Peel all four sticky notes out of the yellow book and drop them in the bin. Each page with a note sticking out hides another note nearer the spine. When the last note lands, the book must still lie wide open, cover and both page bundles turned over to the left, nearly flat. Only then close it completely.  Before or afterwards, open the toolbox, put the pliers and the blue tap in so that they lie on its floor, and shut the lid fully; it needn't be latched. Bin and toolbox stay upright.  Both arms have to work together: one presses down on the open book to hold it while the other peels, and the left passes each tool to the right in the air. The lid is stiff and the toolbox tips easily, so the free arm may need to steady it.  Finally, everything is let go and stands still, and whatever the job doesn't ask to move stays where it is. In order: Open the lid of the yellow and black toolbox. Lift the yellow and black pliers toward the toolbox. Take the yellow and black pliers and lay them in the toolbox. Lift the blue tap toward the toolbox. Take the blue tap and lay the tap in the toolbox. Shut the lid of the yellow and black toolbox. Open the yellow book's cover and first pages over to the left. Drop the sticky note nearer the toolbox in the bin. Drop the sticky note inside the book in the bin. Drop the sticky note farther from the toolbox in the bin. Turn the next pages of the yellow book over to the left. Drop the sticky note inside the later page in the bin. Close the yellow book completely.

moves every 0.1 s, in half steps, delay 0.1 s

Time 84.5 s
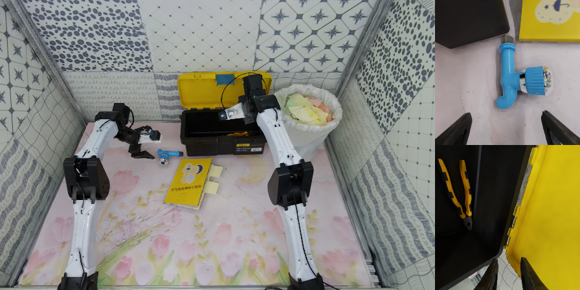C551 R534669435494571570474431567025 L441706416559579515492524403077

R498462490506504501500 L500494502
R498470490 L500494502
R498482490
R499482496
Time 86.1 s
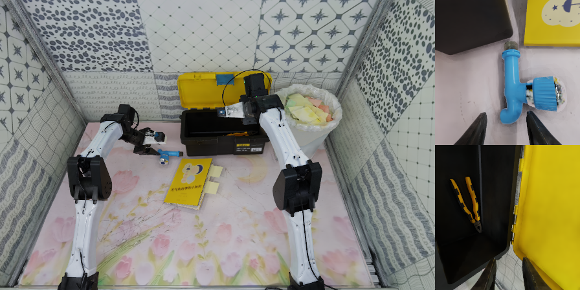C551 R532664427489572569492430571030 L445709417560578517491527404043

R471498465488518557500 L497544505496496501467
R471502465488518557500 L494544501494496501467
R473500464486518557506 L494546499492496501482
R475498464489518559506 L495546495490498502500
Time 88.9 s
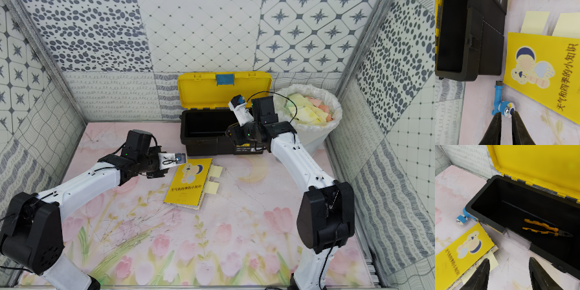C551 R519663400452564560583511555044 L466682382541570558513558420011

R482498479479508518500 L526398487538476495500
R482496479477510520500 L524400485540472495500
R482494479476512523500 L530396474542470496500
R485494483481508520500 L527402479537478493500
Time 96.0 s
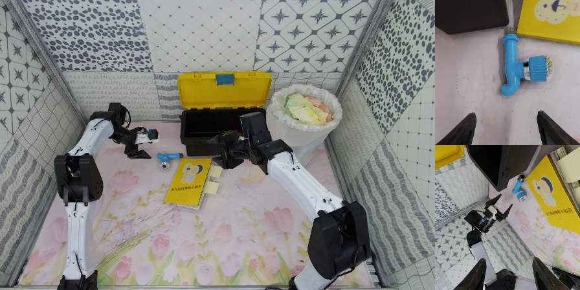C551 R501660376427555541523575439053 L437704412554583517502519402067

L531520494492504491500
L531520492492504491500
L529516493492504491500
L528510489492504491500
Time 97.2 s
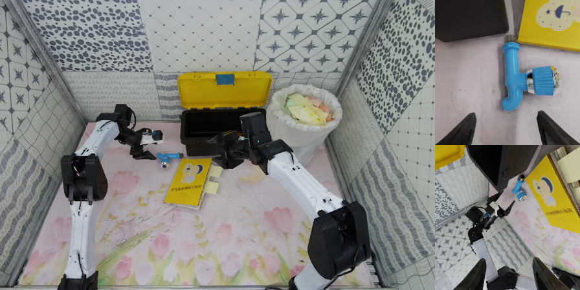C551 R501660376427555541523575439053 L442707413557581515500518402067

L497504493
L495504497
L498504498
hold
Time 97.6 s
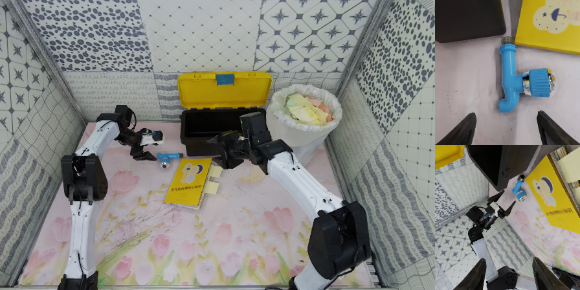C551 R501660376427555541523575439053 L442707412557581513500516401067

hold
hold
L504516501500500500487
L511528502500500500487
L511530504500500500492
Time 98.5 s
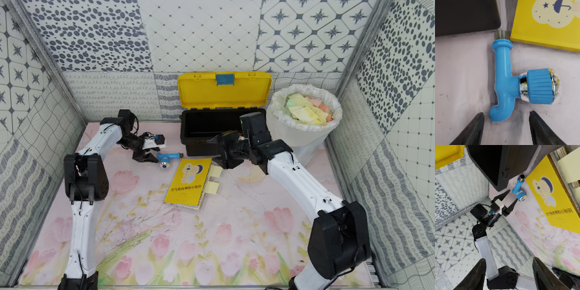C551 R501660376427555541523575439053 L443713411557581511501513401049

L510512512
L510516510
L512520508
L511518506
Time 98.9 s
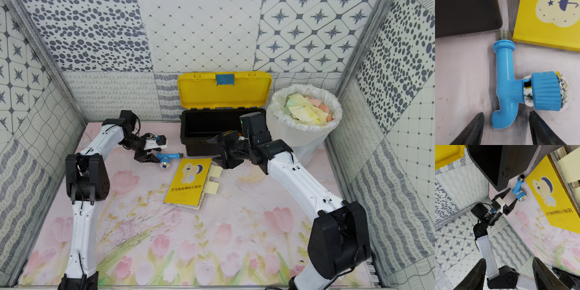C551 R501660376427555541523575439053 L444714412557581512500514401049

L507512507
L505506507
L503504507
L503504507
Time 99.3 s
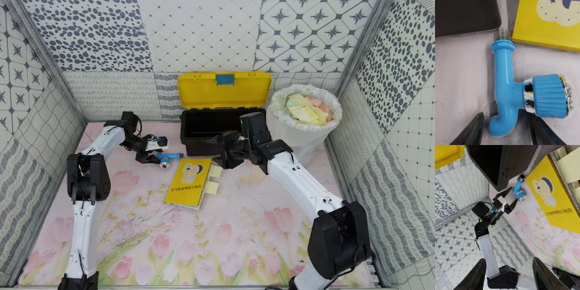C551 R501660376427555541523575439053 L445716412558581512500514401049

L503504506
L503504506
L503504506
L501504504
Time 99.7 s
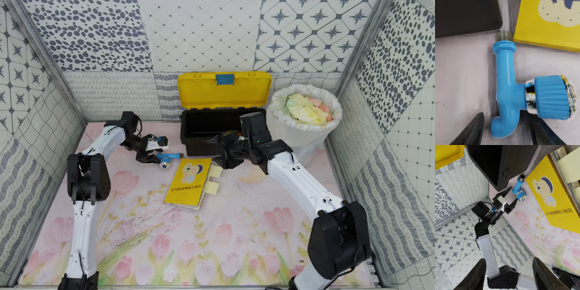C551 R501660376427555541523575439053 L446716412558581513500515401049

L500504502
L500504502
L500504502
L500504502
L500504502
L498504502
L498504500
L498504500
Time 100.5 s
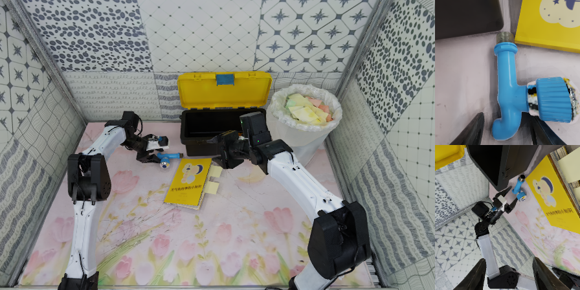C551 R501659376427555541523576439053 L446715413557581513500516401049

L498504500
L498504500
L498504498498498500461
L498504498498500500461
L496502499498500500479
L496502499498500500482
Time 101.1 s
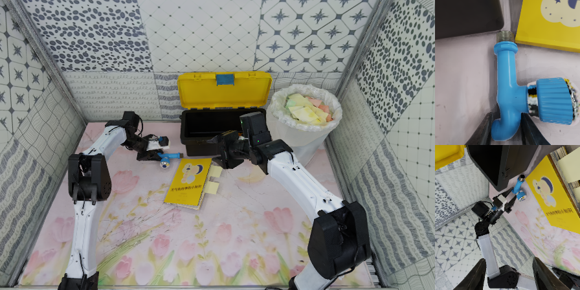C551 R501659376427555541523576439053 L446716413557581513500516401029

L496502499498500500482
L497500496498500500482
L497502496
L497502496
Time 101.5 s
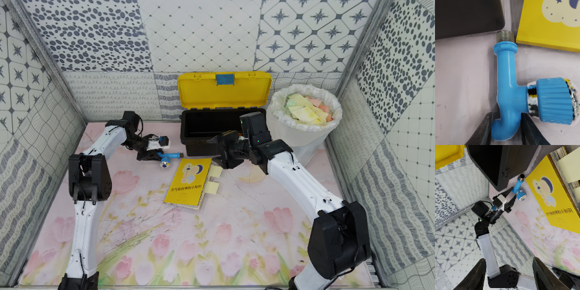C551 R501659376427555541523576439053 L446716413557581513500516401029

L497500496
L497502496
L489484498
L481468497
L479440484502498500490
L480414469
L489388441514492501490
L501364420525488501490
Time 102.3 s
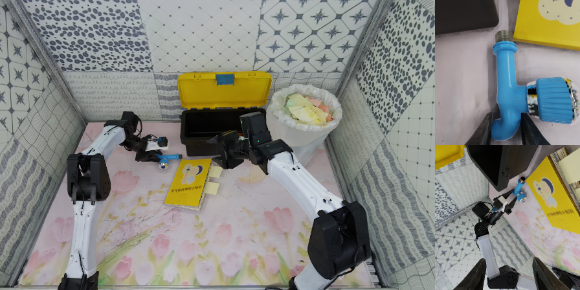C551 R501659376427555541523576439053 L444715410556582511500512401029

L509368448530490498490
L532354478546486497490
L557360491555484498490
L577366463553478498490
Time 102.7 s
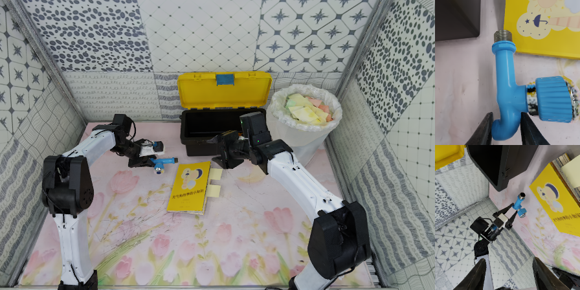C551 R501659376427555541523576439053 L444704396551584518505518402029

L563374488548484495490
L561362501554478494490
L561364499556474494490
L566362473556470496490
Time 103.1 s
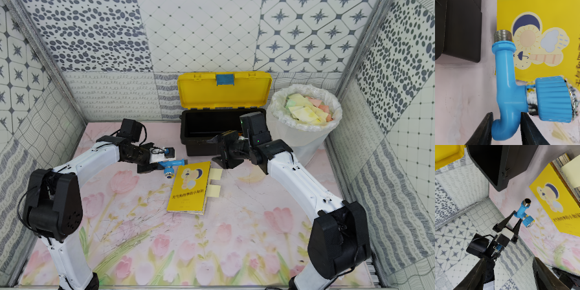C551 R501659376427555541523575439053 L455695388546583533509533406029

L559372487550478493490
L560360493553478490490
L555362490553472490490
L562358470555468492490
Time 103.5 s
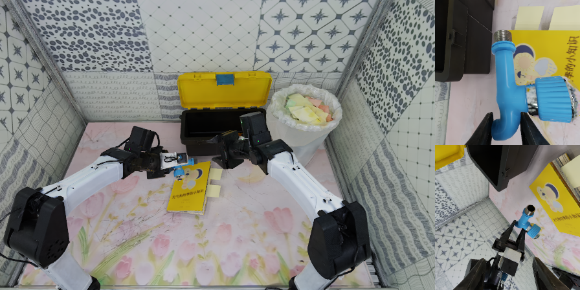C551 R501659376427555541523575439053 L465685381539578549513548413029

L577344457559470491490
L548362483550474487490
L512392508537476483490
L486420523527480481490
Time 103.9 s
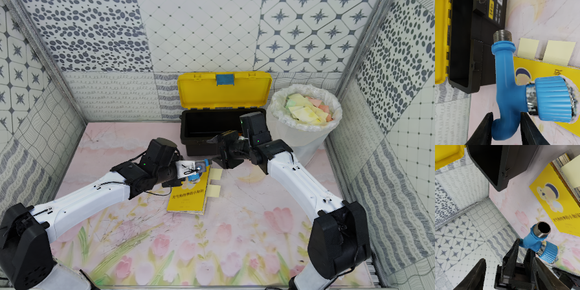C551 R501659376427555541523575439053 L478674372533569564514564424029

L484428521523484481490
L493428516521490480490
L498428513521494480490
L500430510519496480490
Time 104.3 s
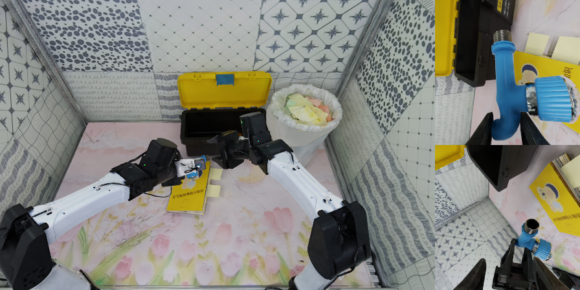C551 R501659376427555541523575439053 L476672374529567568519566427029

L501444508515498485490
L503468506508498490490
L505494503
L502506500
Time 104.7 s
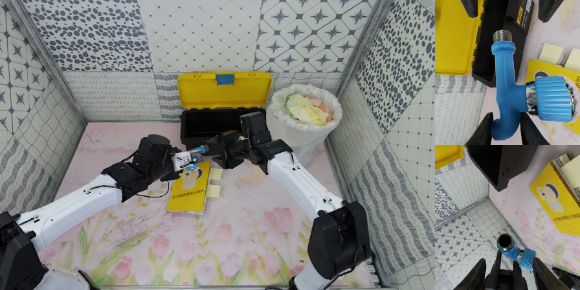C551 R501659376427555541523575439053 L476664375533558574526570433029

L502508500
L502508500
L502508500
L502508500
L502506500
L502506500
L502506500
L502506500
L500504500
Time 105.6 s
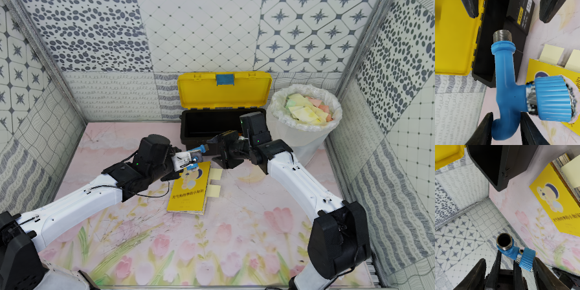C551 R501659376427555541523575439053 L476664375533559574526570433029

hold
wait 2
R485510509499500496500
R475518517501498494500
R465524521500498492500
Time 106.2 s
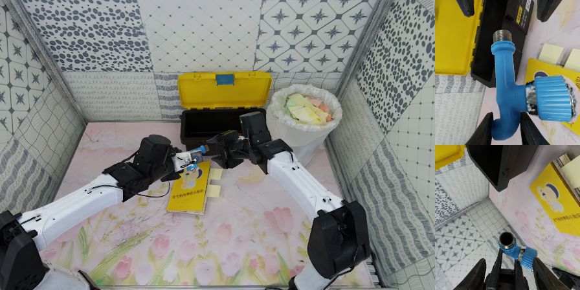C551 R500660377428556541523575439053 L476665375532559574526570433029

R468526516500498492500
R476518513502498491500
R482512512505500495494
R484508511506500497494
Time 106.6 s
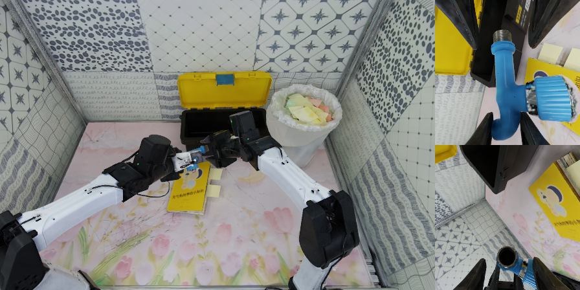C551 R496663379429559540526574438052 L476665375532559574525570433029

R483512509
R482512512
R482508514
R482504514
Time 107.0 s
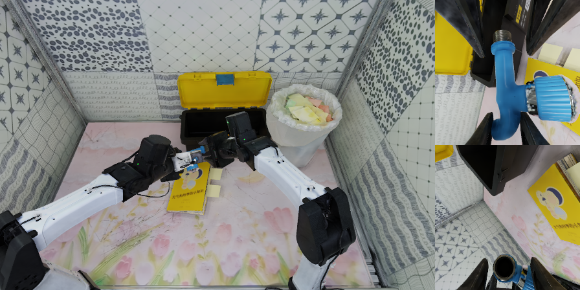C551 R494666380430560540528573438048 L476665375532559574525570433029

R486498511504498501460
R489494508504498501460
R491494506504498501478 L500496502
R492498501502500502482 L502496502
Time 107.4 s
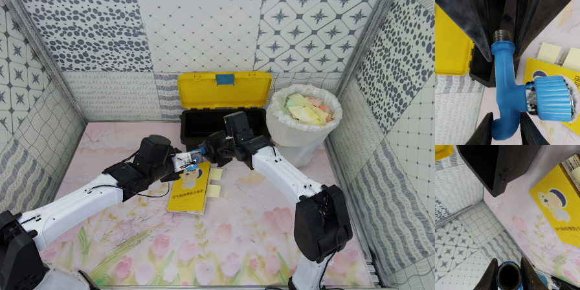C551 R493667381430560540528574438025 L476665375533560573525569432029

R492498501502500502482 L502496502
R492498501502500502482 L502496502
R494498501 L502496502
R494498501 L502496502
R494498501 L502496502
R494498501 L502496502
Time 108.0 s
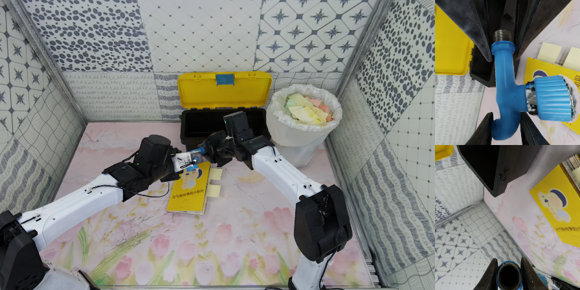C551 R493666381430560540528574439025 L476665375532560573525569432029

R496498501 L502496502
R496498501 L502496500
L502496500
hold
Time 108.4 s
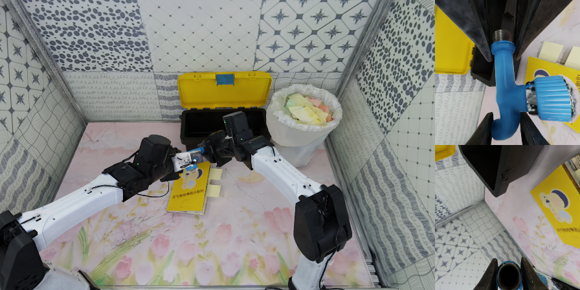C551 R492666382430559541528574439025 L475665375531560574525570433029

hold
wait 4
L502498500500502498514
L502498500500502498513
L502498500500502498511
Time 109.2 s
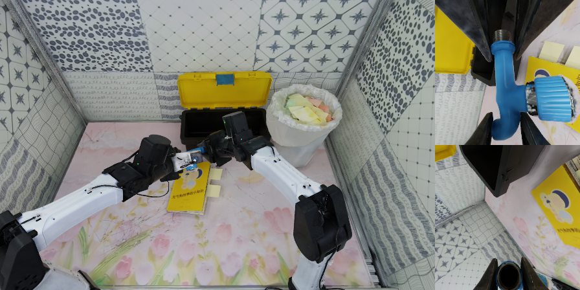C551 R492666382431559541527575439025 L475664375531559574526570434035

L501502496
R504502497 L501504496
L501504496
L492488477
L484474456
L474460440
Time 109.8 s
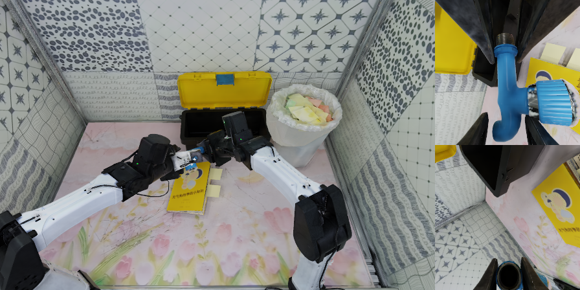C551 R492666382430559541527575439025 L475663375532558575526570434040

L465458431
R513496528508502490490 L480500457493494497496
R525492556515506483490 L493542487488490490500
R530486574520508478490 L506570509485488486500
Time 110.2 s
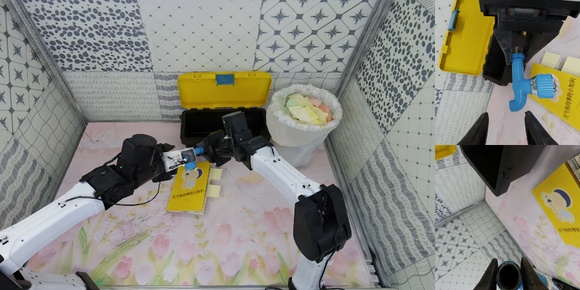C551 R492666383430559541528575440025 L473652368537552577531571437038

R541484588525512471490 L514582518484488481494
R547484591524514467490 L521574527487486476494
R546488581522514467490 L519562527489486476500
R548490581522514467490 L516558532491486473494
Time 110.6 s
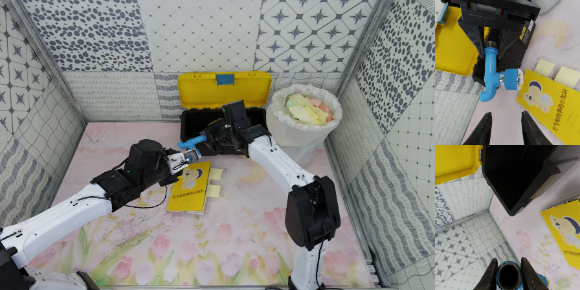C551 R495663395438560550534579449025 L477659370541552575541563434032

R550492582522516467490 L514556532493484471494
R548488585523514469490 L514558530493484471500
R549484588525516469490 L516560530493486471494
R549482588525516469490 L516558532493486471494
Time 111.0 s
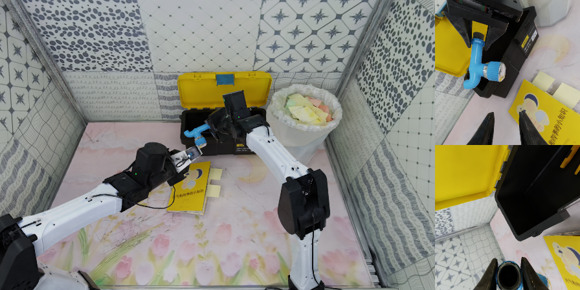C551 R499662408448560560542580457026 L481664374545547576554554435025

R549480587525516469490 L514556532493484471500
R547488589525516469490 L514558534492484469494
R547496591525516471490 L514562534492484467494
R544500581522516474490 L511558528493484471500
